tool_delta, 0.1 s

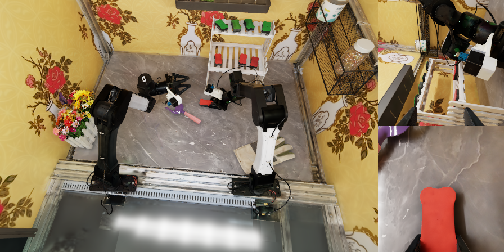R 106 880 593, -68 71 17, 23 -1 97, 30. L -17 714 596, 98 -10 17, 11 99 -6, 49. Camera 897, -1 89 46, 100 1 0

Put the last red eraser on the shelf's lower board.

R502500497500499501497 L500500500500500500501
